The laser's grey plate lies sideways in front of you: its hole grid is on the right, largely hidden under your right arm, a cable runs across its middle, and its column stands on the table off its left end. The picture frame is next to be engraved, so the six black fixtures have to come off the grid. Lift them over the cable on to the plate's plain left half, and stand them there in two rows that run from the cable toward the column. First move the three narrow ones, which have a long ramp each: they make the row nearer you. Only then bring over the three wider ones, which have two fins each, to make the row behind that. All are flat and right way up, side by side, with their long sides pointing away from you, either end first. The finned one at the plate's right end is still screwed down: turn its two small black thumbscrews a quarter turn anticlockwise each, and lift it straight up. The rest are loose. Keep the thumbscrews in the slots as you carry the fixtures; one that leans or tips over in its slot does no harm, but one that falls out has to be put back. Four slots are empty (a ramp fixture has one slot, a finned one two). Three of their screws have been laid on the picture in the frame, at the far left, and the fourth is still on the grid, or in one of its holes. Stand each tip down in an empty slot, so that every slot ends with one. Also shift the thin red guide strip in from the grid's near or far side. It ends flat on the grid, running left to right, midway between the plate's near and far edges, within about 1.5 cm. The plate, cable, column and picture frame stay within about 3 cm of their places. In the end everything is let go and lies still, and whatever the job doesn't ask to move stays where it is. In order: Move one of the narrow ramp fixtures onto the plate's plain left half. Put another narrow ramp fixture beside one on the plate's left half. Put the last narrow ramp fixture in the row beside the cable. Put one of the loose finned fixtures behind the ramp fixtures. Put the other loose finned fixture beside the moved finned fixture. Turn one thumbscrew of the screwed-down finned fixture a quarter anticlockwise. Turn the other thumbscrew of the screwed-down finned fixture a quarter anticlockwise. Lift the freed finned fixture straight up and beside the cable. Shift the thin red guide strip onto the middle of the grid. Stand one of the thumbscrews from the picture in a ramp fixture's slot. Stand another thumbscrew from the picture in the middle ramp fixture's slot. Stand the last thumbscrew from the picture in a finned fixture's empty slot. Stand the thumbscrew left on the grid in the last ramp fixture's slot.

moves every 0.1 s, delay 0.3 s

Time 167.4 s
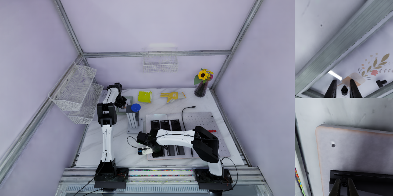C550 R513715311510600499483502599008 L440718408509600502570492570019

R500504500 L503499501
R500502501 L503499501
L503499501
L502499501
L502499501
hold
L498499499
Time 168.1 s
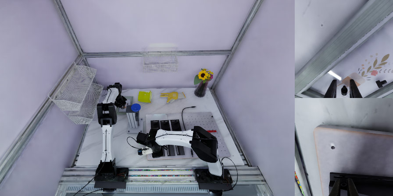C550 R513716311511599499483503599008 L440718408509600503570492571019

L497499499
L497499499
L497499499
L498499499
hold
R500500500500499500514
R500500500500500500508
R499498500501500501506 L497499499500499502500
R498495501 L495498499500499503500
R498492501501500503500 L495498500500499503500
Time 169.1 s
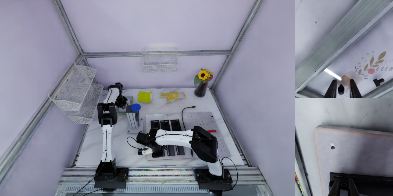C550 R513716311511599499483503599014 L441718408509600503571491570019

R497489502502500504500 L496498500
R497486502502500504500 L496498501
R496484502502500505500 L496498501
R496484502502500505500 L496498501
R496484502502500505500 L496498501
R496484502502500505500 L496498501
R496484502502500505500 L497498501
R497487501502500504500 L498498501
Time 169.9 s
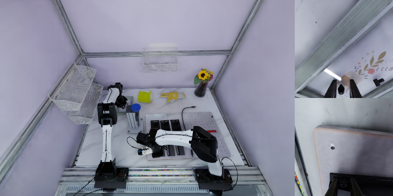C550 R513716311511599499483503599016 L441718408509600503570492571019

R498493500 L500498501
L501498501
L501498501
L501498501
L501498501
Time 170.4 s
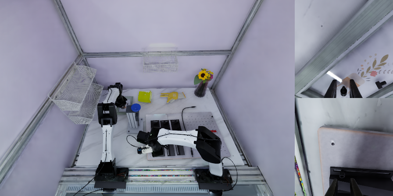C550 R512712312506600501483500599016 L440718408506600503570493571019

L501498501
L501498501
L501498501
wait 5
L502500500500501498500
hold
hold
hold
hold
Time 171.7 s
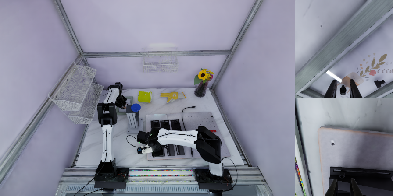C550 R512712312506600501483500599016 L440718408507600504570493571019

hold
hold
hold
hold
hold
hold
